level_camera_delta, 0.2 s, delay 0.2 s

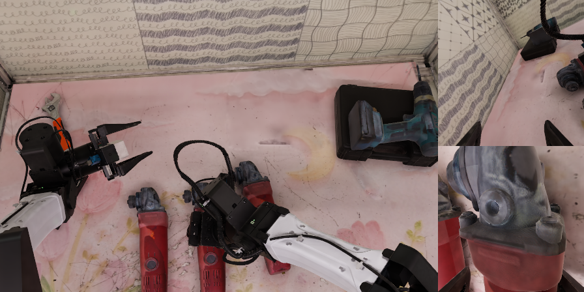R -21 859 238, -41 89 18, 91 41 3, 82. L -156 715 389, 89 8 45, 34 55 -76, 59. Camera 899, 0 89 46, 100 0 0

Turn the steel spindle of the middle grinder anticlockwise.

R567468496498495491501 L554507513585514540501
